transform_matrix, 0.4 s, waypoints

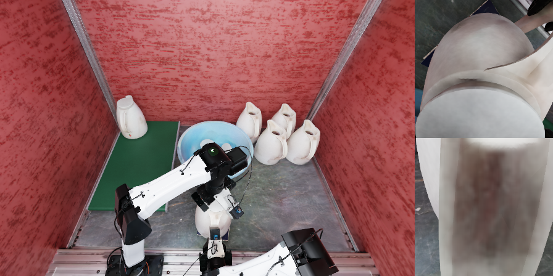R 60 20 112, 83 3 -56, 6 -100 3, 23. L 169 19 221, 2 -3 -100, -63 77 -4, 88. Camera -125 66 867, 67 -3 -74, -2 -100 3
right matrix: 0.555 0.058 0.830 0.060 0.060 -0.998 0.029 0.020 0.830 0.034 -0.557 0.112; gripper: 0.023
left matrix: -0.774 -0.634 0.016 0.169 -0.634 0.773 -0.035 0.019 0.010 -0.037 -0.999 0.221; gripper: 0.088

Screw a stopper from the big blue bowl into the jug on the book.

right matrix: 0.560 0.058 0.826 0.058 0.044 -0.998 0.041 0.023 0.827 0.013 -0.562 0.111; gripper: 0.000
left matrix: -0.773 -0.634 0.008 0.167 -0.633 0.772 -0.052 0.019 0.027 -0.045 -0.999 0.224; gripper: 0.090
